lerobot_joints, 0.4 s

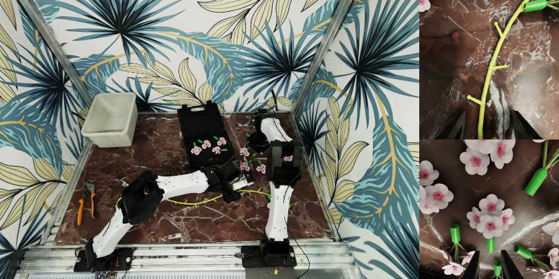R joints -2 129 107 -63 1 45, 454 -324 37, 5 -3 -100, -74 -68 -2, 25. L joints -62 134 102 -26 8 12, 250 -208 17, 11 -52 -85, -97 -23 2, 55. Camera -99 -74 880, 60 -2 -80, -2 -100 1
{"right_j1.pos": -2.4, "right_j2.pos": 129.4, "right_j3.pos": 107.0, "right_j4.pos": -63.3, "right_j5.pos": 1.4, "right_j6.pos": 45.2, "right_grip.pos": 26, "left_j1.pos": -61.9, "left_j2.pos": 134.5, "left_j3.pos": 102.0, "left_j4.pos": -26.1, "left_j5.pos": 8.2, "left_j6.pos": 12.2, "left_grip.pos": 58}

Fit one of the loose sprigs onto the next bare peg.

{"right_j1.pos": -2.5, "right_j2.pos": 132.7, "right_j3.pos": 106.5, "right_j4.pos": -61.3, "right_j5.pos": 1.5, "right_j6.pos": 44.6, "right_grip.pos": 25, "left_j1.pos": -61.8, "left_j2.pos": 135.9, "left_j3.pos": 102.4, "left_j4.pos": -23.9, "left_j5.pos": 6.6, "left_j6.pos": 11.1, "left_grip.pos": 60}
